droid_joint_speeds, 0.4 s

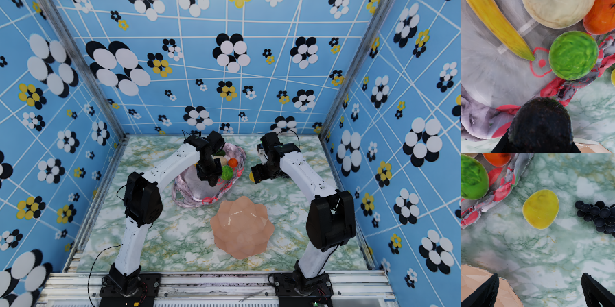R joints 17 99 85 -58 0 -1, 372 -196 145, 28 8 -96, 29 -96 0, 86. L joints -35 128 120 -71 3 -47, 389 25 114, 11 -15 -98, 20 -97 17, 45. Camera -116 -48 888, 64 0 -77, 0 -100 0

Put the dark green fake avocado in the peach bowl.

[0.01, -0.01, 0.00, 0.00, 0.02, 0.02, 0.07, 0.00, -0.02, -0.04, 0.02, 0.00, 0.00, 1.00]
